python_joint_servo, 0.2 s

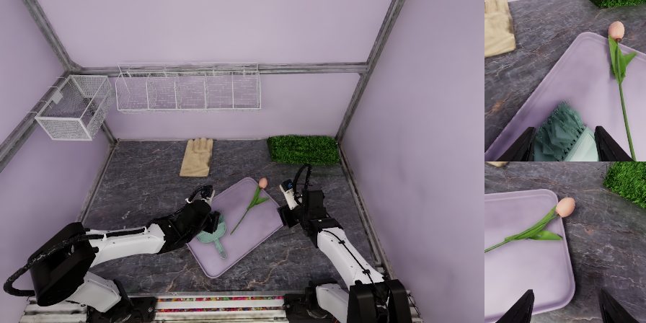R joints 6 63 30 -13 -12 -17, 302 -239 107, 66 28 -70, 44 -90 5, 66. L joints -51 87 41 5 -22 -20, 294 36 98, 71 -31 -63, -38 -93 3, 58. Camera -127 -72 895, 63 -1 -77, -2 -100 0
right.servo_j([0.104, 1.096, 0.524, -0.223, -0.213, -0.302])
right.gripper.move(0.066)
left.servo_j([-0.890, 1.525, 0.713, 0.091, -0.380, -0.343])
left.gripper.move(0.058)

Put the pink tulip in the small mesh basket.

right.servo_j([0.132, 1.041, 0.566, -0.390, -0.244, -0.340])
right.gripper.move(0.062)
left.servo_j([-1.001, 1.505, 0.784, -0.050, -0.437, -0.398])
left.gripper.move(0.054)
